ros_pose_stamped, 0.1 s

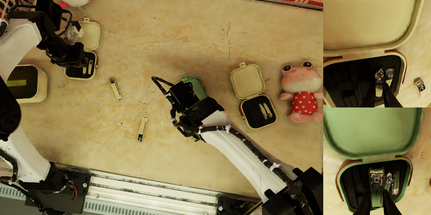R 257 -117 39, 13 -22 -97, 48 -84 25, 17. L 392 312 30, -1 -26 -97, 9 -96 26, 11. Camera 153 -4 750, 18 3 -98, 16 -99 0
right_pose: {position: {x: 0.2574, y: -0.1168, z: 0.0390}, orientation: {x: 0.959, y: 0.254, z: 0.035, w: 0.123}}
right_gripper: {position: 0.0168}
left_pose: {position: {x: 0.3921, y: 0.3122, z: 0.0299}, orientation: {x: 0.991, y: 0.042, z: -0.009, w: 0.130}}
left_gripper: {position: 0.0108}

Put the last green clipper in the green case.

right_pose: {position: {x: 0.2556, y: -0.1185, z: 0.0336}, orientation: {x: 0.958, y: 0.255, z: 0.026, w: 0.128}}
right_gripper: {position: 0.0026}
left_pose: {position: {x: 0.3932, y: 0.3092, z: 0.0268}, orientation: {x: 0.991, y: 0.035, z: -0.005, w: 0.130}}
left_gripper: {position: 0.0000}
